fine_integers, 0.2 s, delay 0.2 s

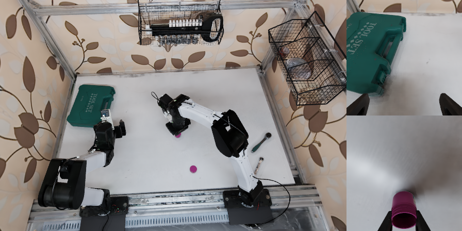R 318 -27 37, -1 0 -100, 53 -85 0, 28. L 363 292 81, 87 11 -48, 10 -99 -4, 89. Camera -126 13 964, 50 -2 -86, -5 -100 -1
31830,-2737,3695,30173,8682,-170,2778,36326,29182,8123,-26343,-1054,-15507,8905

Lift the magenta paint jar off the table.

31887,-3506,6322,30228,8690,33,0,36303,22924,11722,-26154,375,-17893,8770
